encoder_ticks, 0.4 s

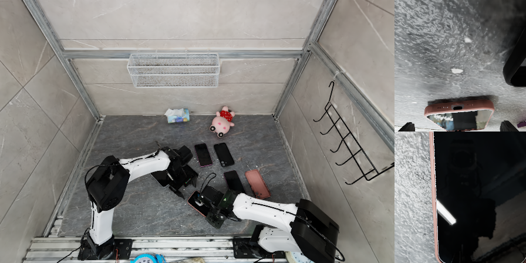R joints 57 72 33 -42 1 4, 115 -136 24, 9 13 -99, 79 -61 -1, 0. L joints -44 116 82 -52 28 -91, 224 -20 41, -29 -36 -88, 72 -69 5, 72. Camera -117 -57 888, 64 -1 -77, -1 -100 0
2695,2863,2423,1565,2055,2091,0,1543,3366,2978,1453,2363,1016,72

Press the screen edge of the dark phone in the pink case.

2697,2879,2404,1566,2063,2098,0,1477,3382,3013,1433,2262,873,71
